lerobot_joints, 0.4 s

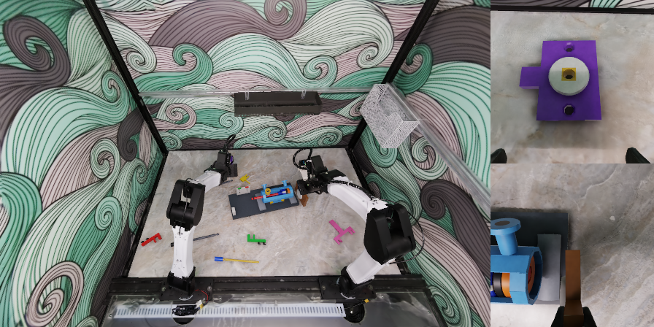R joints 16 97 70 -37 0 3, 389 -194 114, 43 11 -90, 24 -97 -1, 12. L joints -16 125 85 -7 -13 -13, 549 186 59, 71 3 -71, 5 -100 0, 92. Camera -114 61 905, 64 1 -77, -1 -100 -2
{"right_j1.pos": 16.3, "right_j2.pos": 97.0, "right_j3.pos": 70.4, "right_j4.pos": -37.4, "right_j5.pos": 0.4, "right_j6.pos": 3.0, "right_grip.pos": 13, "left_j1.pos": -15.7, "left_j2.pos": 125.0, "left_j3.pos": 85.5, "left_j4.pos": -7.2, "left_j5.pos": -13.2, "left_j6.pos": -12.8, "left_grip.pos": 97}

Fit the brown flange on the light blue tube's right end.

{"right_j1.pos": 18.1, "right_j2.pos": 98.4, "right_j3.pos": 71.8, "right_j4.pos": -34.0, "right_j5.pos": 2.8, "right_j6.pos": 6.2, "right_grip.pos": 0, "left_j1.pos": -15.7, "left_j2.pos": 125.0, "left_j3.pos": 85.5, "left_j4.pos": -7.2, "left_j5.pos": -13.2, "left_j6.pos": -12.8, "left_grip.pos": 97}
